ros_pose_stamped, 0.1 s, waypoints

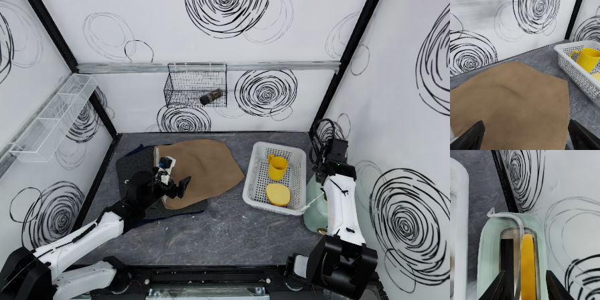R 303 -474 226, 42 -52 -74, -30 -85 42, 41. L 326 112 211, 80 -50 -33, -53 -85 0, 89. Camera -124 -61 881, 65 -1 -76, -2 -100 0
right_pose: {position: {x: 0.3035, y: -0.4739, z: 0.2260}, orientation: {x: 0.929, y: -0.094, z: 0.253, w: 0.252}}
right_gripper: {position: 0.0412}
left_pose: {position: {x: 0.3261, y: 0.1121, z: 0.2107}, orientation: {x: 0.783, y: -0.225, z: 0.558, w: 0.161}}
left_gripper: {position: 0.0894}

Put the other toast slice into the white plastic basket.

right_pose: {position: {x: 0.3033, y: -0.4744, z: 0.2263}, orientation: {x: 0.929, y: -0.097, z: 0.253, w: 0.252}}
right_gripper: {position: 0.0000}
left_pose: {position: {x: 0.3252, y: 0.1116, z: 0.2106}, orientation: {x: 0.781, y: -0.225, z: 0.560, w: 0.161}}
left_gripper: {position: 0.0898}
